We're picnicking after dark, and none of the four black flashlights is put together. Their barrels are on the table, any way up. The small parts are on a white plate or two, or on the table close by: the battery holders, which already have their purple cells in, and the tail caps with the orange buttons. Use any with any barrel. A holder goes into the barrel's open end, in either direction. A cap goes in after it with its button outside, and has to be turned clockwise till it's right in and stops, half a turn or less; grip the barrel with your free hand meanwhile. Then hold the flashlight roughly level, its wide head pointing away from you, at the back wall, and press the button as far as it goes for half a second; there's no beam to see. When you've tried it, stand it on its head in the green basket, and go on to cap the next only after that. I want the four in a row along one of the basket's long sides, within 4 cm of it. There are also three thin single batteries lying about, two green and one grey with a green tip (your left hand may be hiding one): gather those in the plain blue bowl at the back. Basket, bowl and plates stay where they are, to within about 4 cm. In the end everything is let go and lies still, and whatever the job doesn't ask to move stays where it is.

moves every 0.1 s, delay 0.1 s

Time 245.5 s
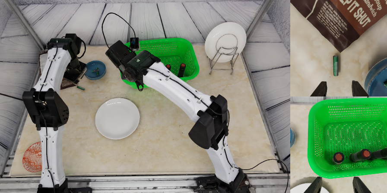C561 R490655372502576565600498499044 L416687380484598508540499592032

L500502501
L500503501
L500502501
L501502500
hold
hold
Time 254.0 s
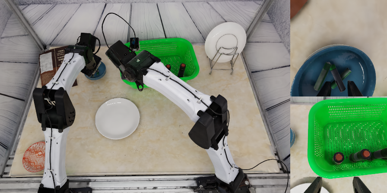C561 R490655372502576565600498499044 L431691401489590542550469581021

L500493500501500499500
L500482501503500499500
L500457501508500499500
L500432502513500498500
L498415492516500498500
L496403482517500498500
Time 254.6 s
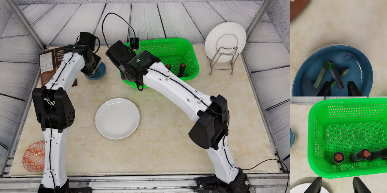C561 R490655372502576565600498499044 L431684401489589545550466580021

L493414463513500498500
L490432452510500499500
L489456446506500499529
L490470447505500499529
L493476465506501499515
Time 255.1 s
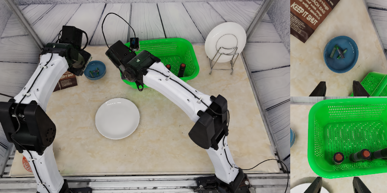C561 R490655372502576565600498499044 L428663382489585551549460578049

L496479480506501499500
L499481495507501499500
L500485499506501499500
L500486498505501500500
L500485498505501500500
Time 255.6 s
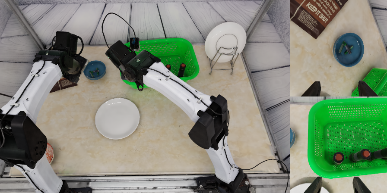C561 R490655372502576565600498499044 L427662377489585552548459577049

L500485498505501499500
L500485498505501500500
L500485498504501500500
L500488500503501500500
L500495500
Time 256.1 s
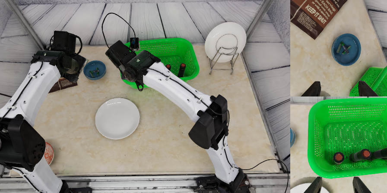C561 R490655372502576565600498499044 L427658377490583555549456575049

hold
hold
hold
hold
hold
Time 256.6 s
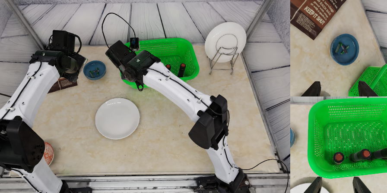C561 R490655372502576565600498499044 L427657377490583556549455575049

hold
hold
hold
hold
hold
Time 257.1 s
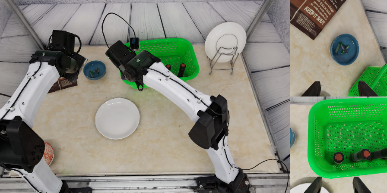C561 R490655372502576565600498499044 L427657377490583556549455575049

hold
hold
hold
hold
hold
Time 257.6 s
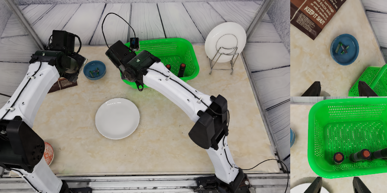C561 R490655372502576565600498499044 L427657377490583556549455575049

done
